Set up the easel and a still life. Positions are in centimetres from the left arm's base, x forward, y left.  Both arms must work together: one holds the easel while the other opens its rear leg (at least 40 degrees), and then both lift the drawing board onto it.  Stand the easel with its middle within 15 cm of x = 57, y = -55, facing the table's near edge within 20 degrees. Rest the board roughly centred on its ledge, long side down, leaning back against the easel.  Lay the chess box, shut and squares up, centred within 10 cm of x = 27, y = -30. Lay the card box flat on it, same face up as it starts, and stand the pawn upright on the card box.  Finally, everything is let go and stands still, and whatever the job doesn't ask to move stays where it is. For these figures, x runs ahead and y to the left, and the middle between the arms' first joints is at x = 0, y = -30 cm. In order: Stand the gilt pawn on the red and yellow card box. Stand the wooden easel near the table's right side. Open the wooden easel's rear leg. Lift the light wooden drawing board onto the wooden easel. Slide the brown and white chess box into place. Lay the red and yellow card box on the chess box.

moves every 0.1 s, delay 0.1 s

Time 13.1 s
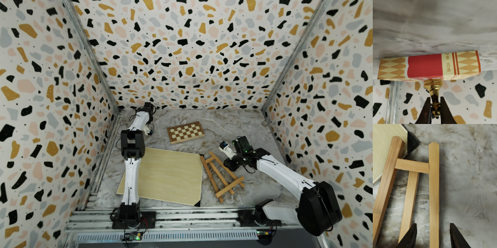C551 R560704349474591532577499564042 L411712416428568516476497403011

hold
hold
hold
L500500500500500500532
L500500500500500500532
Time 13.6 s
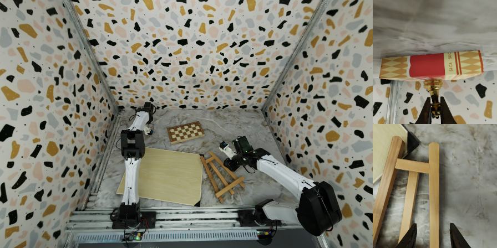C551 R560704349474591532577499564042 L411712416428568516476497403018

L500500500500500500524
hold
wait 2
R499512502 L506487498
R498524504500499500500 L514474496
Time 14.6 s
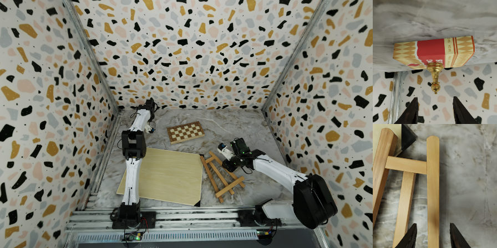C551 R559712350474591532577499564042 L416703416429568517475499403042

R498524501 L523476484505497493500
R498525502 L527488477506494487500
R499521501 L534485473512493481500
R500514499 L541471480520492478500
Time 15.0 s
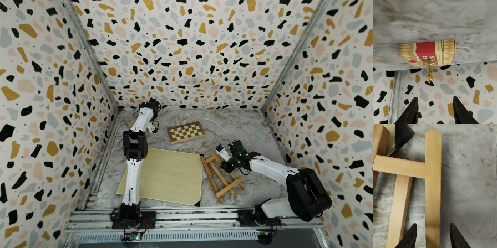C551 R559719351474591532576499565042 L422702410434573515479500402042

R500506499 L544467481523491476500
R501504498 L545469486525491475500
R502506496 L544476486523490474500
R502505495 L544481486522490474500
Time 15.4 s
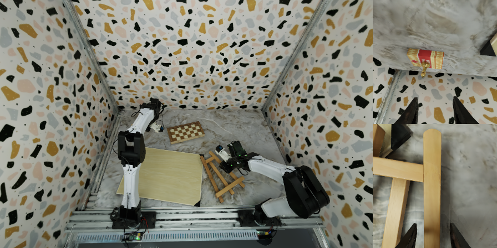C551 R558719352474591533576498565042 L434695401448582523488520403042

R502504496 L545480487522490474500
R501502498 L546478486522490474500
L547476487523490473500
L546475487523490473500
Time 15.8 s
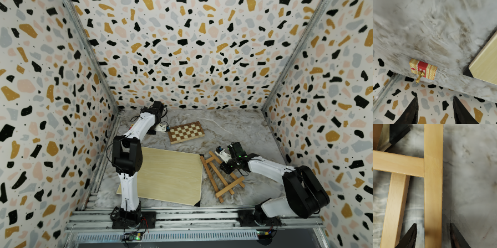C551 R559720351474591532576499565042 L446693394464587533503536407042

L546475488523490473500
L546475488523490473500
L546475489523490472500
L546474489523490472500
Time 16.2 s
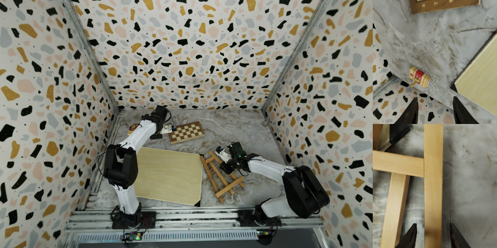C551 R559720351474591532576499565042 L458690386478587545520549415042

L545472490523490471513
L545471490523490471513
L545471490523490471507
L545470490523490471500
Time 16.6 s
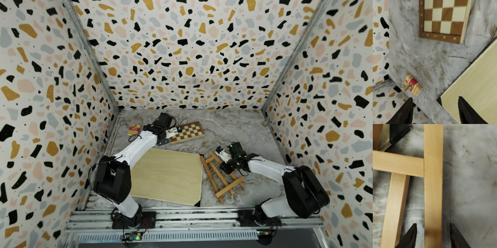C551 R559720351474591532576499565042 L470687379492581558537556426055

L545470490523490471500
L544468490523489470500
L542466491523489470500
L540465491524488470500
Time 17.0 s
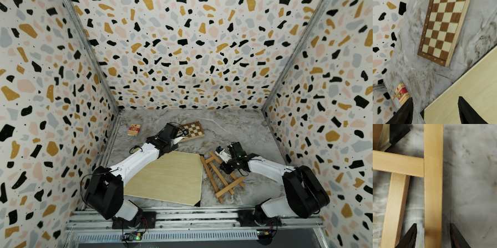C551 R559720351474591532576499565042 L484684372505572570554557438055

L538464491524487470500
L538463490524487470500
L525465497519489476500
L521465498518489476500
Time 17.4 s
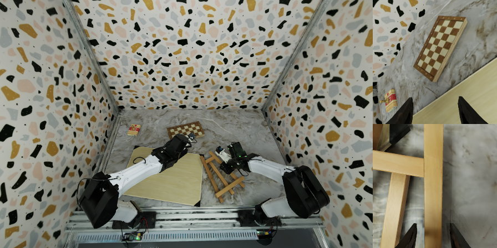C551 R559720351474591532576499565042 L496682366514558580568553450055

L519466498517489477500
L520468495517490478500
L516471497514493482500
L511472499513492483500
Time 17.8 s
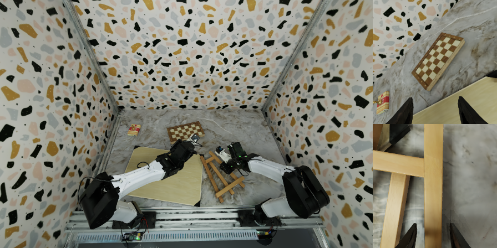C551 R559720351474591532576499565042 L502678363516547587578548460055

L509475500511493485500
L511478497510494486500
L510480497509495487500
L509483498508495488500
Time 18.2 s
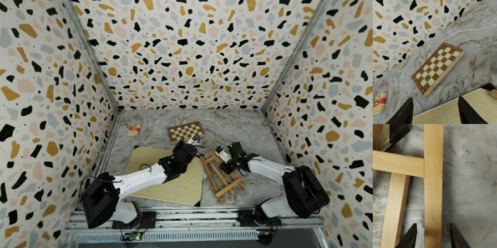C551 R559720351474591532576499565042 L505675362516539591583544467055

L508485499508495489500
L509486498508496489500
L508486498507496489500
L506486499506497491500
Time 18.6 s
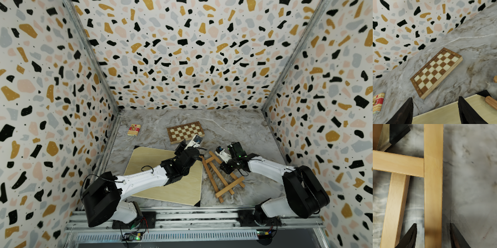C551 R559720351474591532576499565042 L507674361515535592586541470055

L504487501505497492500
L502488502504498493500
L502490501504498494500
L502490501503498495500
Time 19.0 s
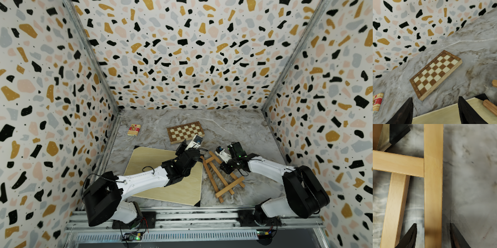C551 R559720351474591532576499565042 L508673361515533593587540472055

L502490501503498495500
L502492501503499496500
L502493501502500496500
L501495500
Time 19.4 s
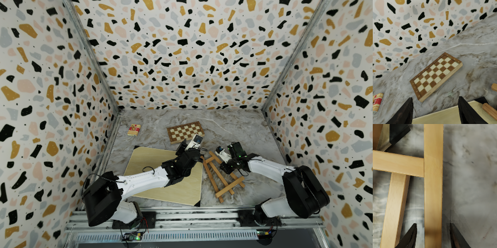C551 R559720351474591532576499565042 L508671362515530594589537474055

hold
hold
hold
R500500500500500500465
